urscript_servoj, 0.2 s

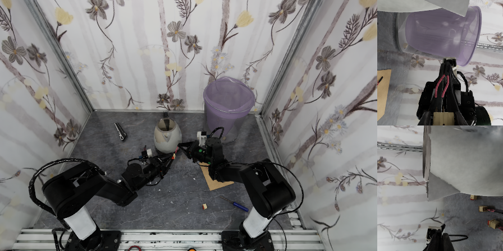R joints 25 97 39 45 -32 78, 361 -30 169, 51 84 -19, -3 -21 -98, 5. L joints -41 100 23 77 4 -100, 302 11 165, 69 -73 -1, 12 11 99, 21. Camera -114 -52 864, 65 -2 -76, 0 -100 2
servoj([0.4391, 1.6908, 0.6762, 0.7908, -0.5622, 1.3565]) # right
rq_move(242) # right
servoj([-0.7190, 1.7483, 0.4022, 1.3468, 0.0634, -1.7367]) # left
rq_move(200) # left

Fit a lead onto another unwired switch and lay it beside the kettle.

servoj([0.4469, 1.6839, 0.6729, 0.7890, -0.5594, 1.3565]) # right
rq_move(255) # right
rq_move(255) # left
